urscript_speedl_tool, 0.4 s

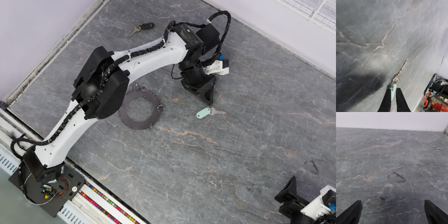R 378 707 -19, 48 45 76, 85 -1 -53, 90. L 124 742 247, 44 71 -55, 47 -70 -53, 6. Camera 769, 0 96 27, 100 0 0

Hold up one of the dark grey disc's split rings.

speedl(in_tool([0.000, 0.000, 0.000, 0.00, 0.00, 0.00]), a=5) # right
rq_move(0) # right
speedl(in_tool([0.001, 0.000, 0.016, 0.00, 0.00, 0.00]), a=5) # left
rq_move(238) # left
